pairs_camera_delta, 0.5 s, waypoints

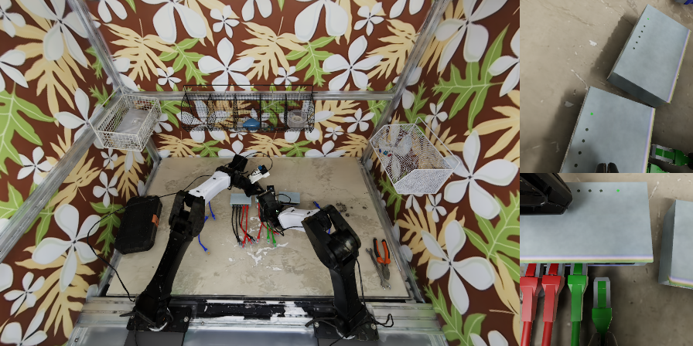R 48 170 993, -4 3 100, 100 -7 4, 6. L 11 88 1032, 74 39 55, 32 52 -80, 0. Camera 886, -2 -65 -76

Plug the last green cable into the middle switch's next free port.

R: position x=-1 y=-3 z=+1 rotation rx=+0.3 ry=+0.2 rz=+0.0 grip=-6 | L: position x=-1 y=-1 z=-1 rotation rx=+0.2 ry=+0.0 rz=+0.0
